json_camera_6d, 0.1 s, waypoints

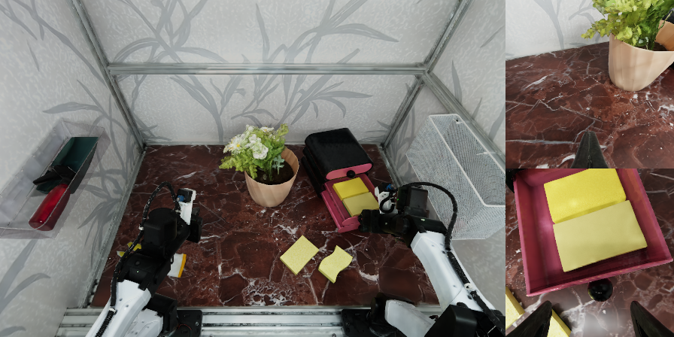R 386 164 835, -7 9 99, 100 6 7, 74. L -168 128 771, 27 -38 88, 95 23 -20, 0. Camera 882, 0 -64 -77
{"right": {"position": [0.386, 0.164, 0.835], "rotation": [0.050, -0.994, 0.093, 0.996, 0.056, 0.065], "gripper": 0.074}, "left": {"position": [-0.168, 0.128, 0.771], "rotation": [0.125, -0.896, -0.427, 0.954, 0.226, -0.196], "gripper": 0.000}}

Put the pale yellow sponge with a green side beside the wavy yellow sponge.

{"right": {"position": [0.394, 0.141, 0.830], "rotation": [0.350, -0.926, 0.144, 0.936, 0.343, -0.077], "gripper": 0.075}, "left": {"position": [-0.168, 0.128, 0.771], "rotation": [0.125, -0.894, -0.430, 0.954, 0.227, -0.193], "gripper": 0.000}}
